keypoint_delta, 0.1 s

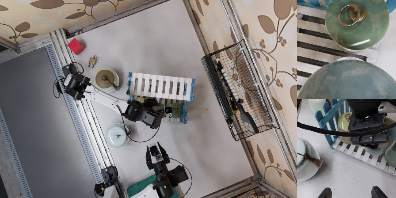R 24 1083 -167, -26 62 74, 94 0 33, 45. L 44 1176 -1, 48 88 8, 12 2 -99, 79. Camera 1296, 0 100 5, 100 0 0

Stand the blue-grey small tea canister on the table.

R500500500504500502496500499 L478445487490499523515501443
